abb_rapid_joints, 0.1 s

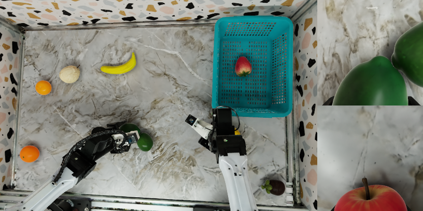R joints 3 101 62 -46 -7 -52, 317 -264 32, 8 12 -99, 83 -56 0, 57. L joints -34 101 47 -1 9 40, 317 56 28, 38 -46 -80, -92 -30 -27, 74. Camera 361 -167 854, 7 12 -99, 1 -99 -12
T_ROB_R: MoveAbsJ [3.4,101.0,61.6,-45.5,-7.1,-52.1], vmax, fine, tool0;
T_ROB_R: g_MoveTo 57.2;
T_ROB_L: MoveAbsJ [-34.5,100.6,47.3,-1.2,9.1,39.7], vmax, fine, tool0;
T_ROB_L: g_MoveTo 74.3;

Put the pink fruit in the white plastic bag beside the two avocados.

T_ROB_R: MoveAbsJ [4.0,98.0,65.3,-52.5,-7.1,-51.5], vmax, fine, tool0;
T_ROB_R: g_MoveTo 49.2;
T_ROB_L: MoveAbsJ [-33.3,92.9,45.5,-7.4,9.8,40.7], vmax, fine, tool0;
T_ROB_L: g_MoveTo 75.3;
